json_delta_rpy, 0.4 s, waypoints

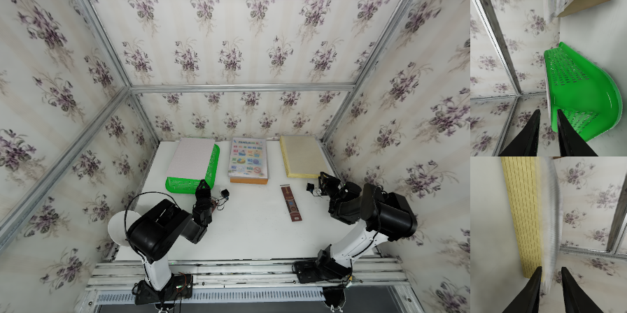R 385 -452 75, 97 -1 -24, 24 -4 97, 30. L 383 156 106, 99 7 -9, -9 3 -100, 23. Camera -40 43 786, 65 -6 -76, -10 -99 0

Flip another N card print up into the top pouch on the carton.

{"right": {"position": {"x": -0.8, "y": 0.2, "z": -2.9}, "rotation": {"roll": 0.2, "pitch": 0.5, "yaw": -0.3}, "grip": 0.33}, "left": {"grip": 0.26}}
